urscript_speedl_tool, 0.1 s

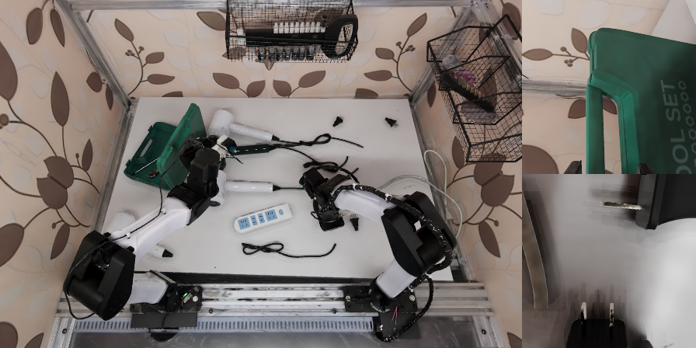R 200 932 326, 16 99 5, 22 2 -97, 33. L -211 732 485, -36 26 90, 27 95 -17, 31. Camera 946, -1 88 47, 100 2 0

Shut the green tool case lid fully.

speedl(in_tool([0.018, -0.003, -0.081, 0.07, 0.00, -0.11]), a=5) # right
rq_move(162) # right
speedl(in_tool([0.002, -0.007, 0.000, 0.03, -0.01, -0.05]), a=5) # left
rq_move(170) # left
